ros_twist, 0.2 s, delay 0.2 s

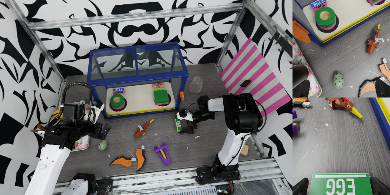R 277 -176 22, -2 81 -58, 100 2 -1, 95. L 237 225 219, 50 -29 -82, -50 -86 0, 95. Camera -93 30 889, 56 -4 -83, -10 -99 -3

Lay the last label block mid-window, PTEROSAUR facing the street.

right_twist: {linear: {x: 0.000, y: 0.000, z: 0.002}, angular: {x: 0.00, y: 0.00, z: 0.00}}
right_gripper: {position: 0.095}
left_twist: {linear: {x: 0.000, y: 0.000, z: 0.000}, angular: {x: 0.00, y: 0.00, z: 0.00}}
left_gripper: {position: 0.095}
